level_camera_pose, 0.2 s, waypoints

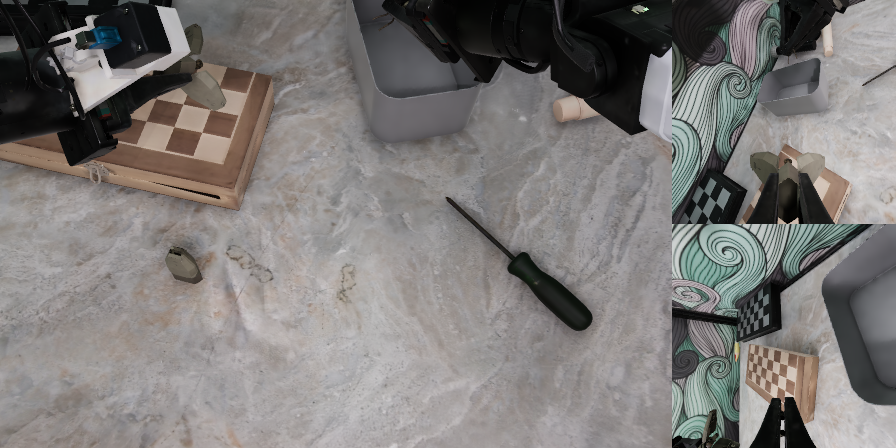R 63 428 423, -62 51 60, 61 79 -5, 4. L -122 409 334, 71 43 55, 33 50 -80, 14. Camera 630, 2 90 44, 100 -2 0
R516607356438551560561579495004 L470602334571543555533550420014

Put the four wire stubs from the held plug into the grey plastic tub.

R522618361463574556589545500000 L458607340553562557560521422000
